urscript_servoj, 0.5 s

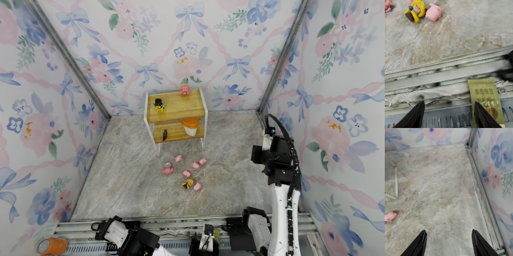R joints -16 50 62 -55 -6 -4, 252 -361 270, 73 -11 -68, -16 -99 0, 54. L joints -113 135 108 -84 -42 -108, -43 -90 63, 71 -2 -71, -17 -97 -15, 65. Camera -100 -71 892, 62 1 -78, -3 -100 -3
servoj([-0.2863, 0.8693, 1.0894, -0.9560, -0.0961, -0.0774]) # right
rq_move(103) # right
servoj([-1.9663, 2.3649, 1.8872, -1.4590, -0.7284, -1.8806]) # left
rq_move(75) # left

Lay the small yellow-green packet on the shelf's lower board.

servoj([-0.2919, 0.8851, 1.0871, -0.9785, -0.0838, -0.0766]) # right
servoj([-1.9919, 2.5264, 2.1182, -1.5165, -0.7513, -1.9643]) # left
rq_move(74) # left
